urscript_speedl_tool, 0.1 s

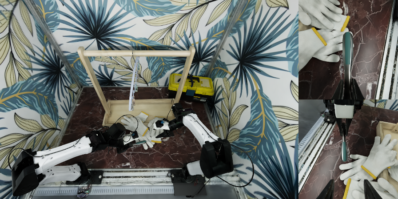R 55 716 312, -80 57 -17, -24 -5 97, 46. L -101 768 259, 56 82 15, 29 -2 -96, 13. Camera 888, 1 78 62, 100 -2 0

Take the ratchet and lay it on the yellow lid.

speedl(in_tool([-0.001, -0.002, 0.007, 0.00, 0.00, 0.00]), a=5) # right
rq_move(125) # right
speedl(in_tool([0.007, 0.005, 0.005, -0.01, 0.00, 0.03]), a=5) # left
rq_move(255) # left
